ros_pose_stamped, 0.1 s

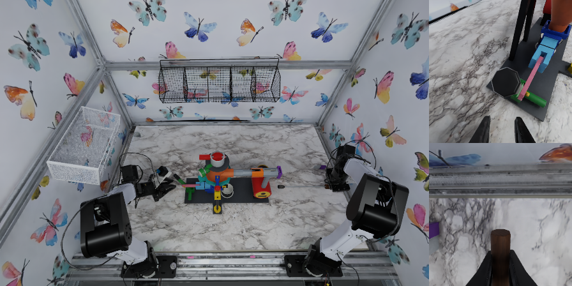R 302 -478 57, 10 -28 -95, -99 0 -11, 20. L 304 249 83, 44 -75 -50, -86 -51 1, 29. Camera -114 60 881, 63 0 -77, -1 -100 0
right_pose: {position: {x: 0.3018, y: -0.4779, z: 0.0575}, orientation: {x: 0.694, y: -0.704, z: 0.137, w: 0.063}}
right_gripper: {position: 0.0204}
left_pose: {position: {x: 0.3036, y: 0.2493, z: 0.0826}, orientation: {x: 0.754, y: -0.425, z: 0.433, w: 0.250}}
left_gripper: {position: 0.0286}

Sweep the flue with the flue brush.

right_pose: {position: {x: 0.2878, y: -0.4748, z: 0.0407}, orientation: {x: 0.702, y: -0.697, z: 0.098, w: 0.109}}
right_gripper: {position: 0.0078}
left_pose: {position: {x: 0.3036, y: 0.2493, z: 0.0825}, orientation: {x: 0.754, y: -0.426, z: 0.434, w: 0.250}}
left_gripper: {position: 0.0290}
